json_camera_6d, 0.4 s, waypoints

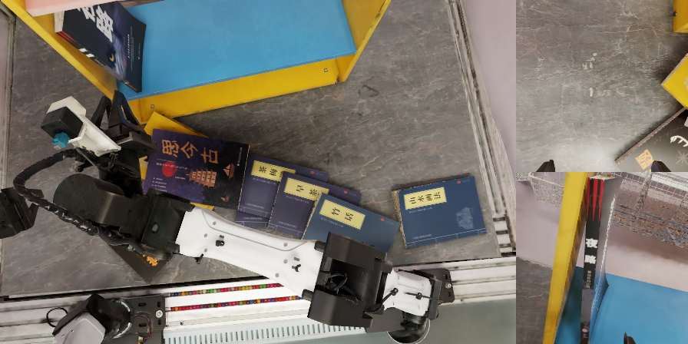R -225 -107 513, -20 -95 26, 94 -26 -24, 22. L -409 49 561, 0 -29 96, 97 -22 -7, 61. Camera 756, 0 -18 -98
{"right": {"position": [-0.225, -0.107, 0.513], "rotation": [-0.291, -0.194, -0.937, 0.936, -0.260, -0.237], "gripper": 0.022}, "left": {"position": [-0.409, 0.049, 0.561], "rotation": [-0.231, -0.932, -0.279, 0.973, -0.221, -0.067], "gripper": 0.061}}

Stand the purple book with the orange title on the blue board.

{"right": {"position": [-0.192, -0.049, 0.557], "rotation": [-0.537, -0.274, -0.797, 0.829, -0.345, -0.440], "gripper": 0.028}, "left": {"position": [-0.370, 0.043, 0.586], "rotation": [-0.409, -0.895, -0.176, 0.879, -0.335, -0.339], "gripper": 0.062}}
